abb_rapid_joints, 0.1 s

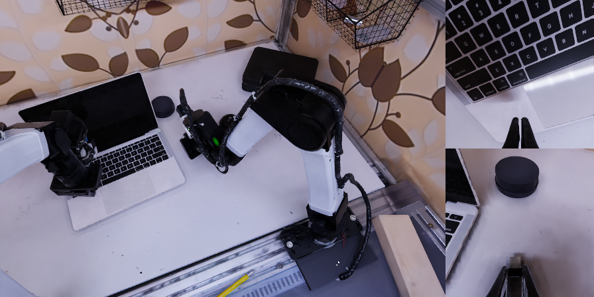R joints 34 112 44 31 16 9, 398 -90 19, 78 20 -60, 28 -96 4, 13. L joints -19 102 67 -54 0 -1, 297 204 49, 2 -1 -100, -32 -95 0, 0. Camera -117 3 715, 52 -20 -83, -36 -93 0
T_ROB_R: MoveAbsJ [33.9,112.4,43.8,30.6,15.9,8.5], vmax, fine, tool0;
T_ROB_R: g_MoveTo 12.7;
T_ROB_L: MoveAbsJ [-18.9,102.5,66.5,-54.0,0.0,-0.7], vmax, fine, tool0;
T_ROB_L: g_MoveTo 0.0;

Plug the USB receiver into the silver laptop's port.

T_ROB_R: MoveAbsJ [29.3,109.6,43.0,35.8,0.2,-1.3], vmax, fine, tool0;
T_ROB_R: g_MoveTo 0.0;
